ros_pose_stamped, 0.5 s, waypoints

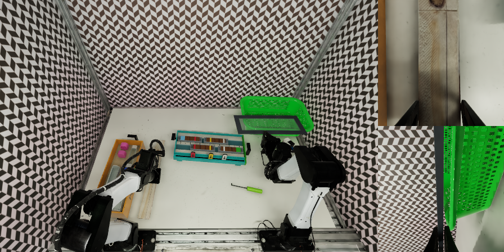R 450 -311 118, 99 0 -11, -11 1 -99, 5. L 271 245 36, 47 -4 -88, -10 -100 0, 46. Camera -129 80 883, 63 -1 -77, -1 -100 1
right_pose: {position: {x: 0.4496, y: -0.3113, z: 0.1176}, orientation: {x: -0.524, y: 0.528, z: -0.471, w: 0.474}}
right_gripper: {position: 0.0050}
left_pose: {position: {x: 0.2707, y: 0.2449, z: 0.0363}, orientation: {x: 0.969, y: -0.048, z: 0.241, w: 0.011}}
left_gripper: {position: 0.0464}

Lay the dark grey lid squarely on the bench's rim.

right_pose: {position: {x: 0.3662, y: -0.1850, z: 0.1999}, orientation: {x: -0.500, y: 0.521, z: -0.499, w: 0.480}}
right_gripper: {position: 0.0000}
left_pose: {position: {x: 0.2705, y: 0.2448, z: 0.0362}, orientation: {x: 0.969, y: -0.048, z: 0.240, w: 0.011}}
left_gripper: {position: 0.0347}
